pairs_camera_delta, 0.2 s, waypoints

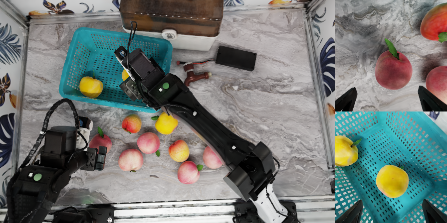R -100 -113 698, -40 -29 87, 72 -68 11, 85. L -247 122 686, 6 -9 99, 99 15 -5, 92. Camera 787, -2 -18 -98

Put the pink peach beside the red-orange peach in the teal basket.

R: position x=+8 y=+6 z=-9 rotation rx=+0.5 ry=-0.4 rz=+0.2 grip=-1 | L: position x=+1 y=-2 z=+10 rotation rx=+0.1 ry=+0.0 rz=+0.1 grip=+1
